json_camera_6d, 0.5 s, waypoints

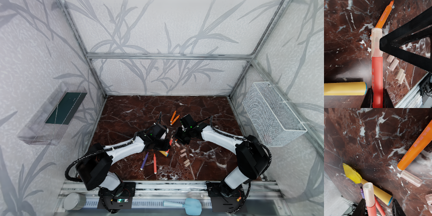R 89 203 866, -51 41 75, 75 64 16, 38. L 39 244 830, 56 38 73, 82 -11 -57, 14. Camera 884, 1 -63 -78
{"right": {"position": [0.089, 0.203, 0.866], "rotation": [0.415, -0.649, 0.638, 0.752, 0.639, 0.161], "gripper": 0.038}, "left": {"position": [0.039, 0.244, 0.830], "rotation": [0.141, -0.917, 0.373, 0.816, -0.106, -0.568], "gripper": 0.014}}

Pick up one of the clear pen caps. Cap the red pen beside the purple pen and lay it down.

{"right": {"position": [0.092, 0.197, 0.862], "rotation": [0.408, -0.649, 0.642, 0.755, 0.635, 0.163], "gripper": 0.038}, "left": {"position": [-0.007, 0.205, 0.894], "rotation": [0.048, -0.948, 0.315, 0.973, -0.027, -0.229], "gripper": 0.000}}
